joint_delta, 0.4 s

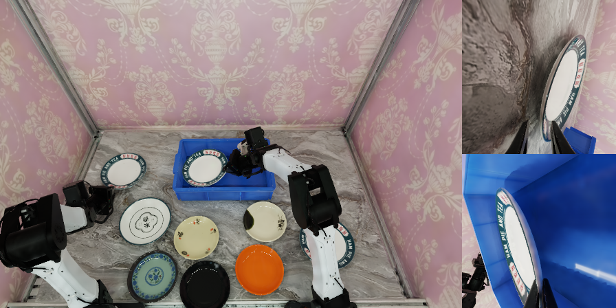R joints 20 127 95 -24 -36 46, 468 -27 78, 22 70 -68, -16 -66 -74, 6. L joints 23 104 37 27 22 -73, 405 401 28, 80 -8 -59, 59 -6 81, 25. Camera -118 -49 887, 63 0 -78, 0 -100 -1

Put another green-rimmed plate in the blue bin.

R504530517461527492515 L472549550512476469499
